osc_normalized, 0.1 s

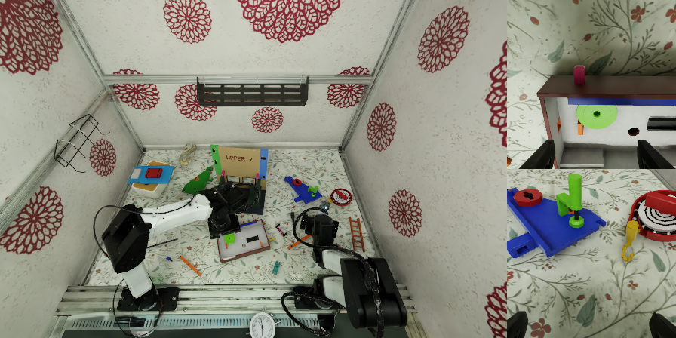R 287 -337 46, 82 -21 -54, -25 -97 0, 93. L 213 41 76, 1 -7 -100, 25 -97 7, 64. Camera -130 -64 879, 64 0 -77, -1 -100 0

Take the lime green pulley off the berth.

[0.000, 0.000, 0.000, 0.000, 0.000, 0.000, -1.00, 0.005, -0.011, -0.046, -0.005, -0.014, 0.000, -0.22]
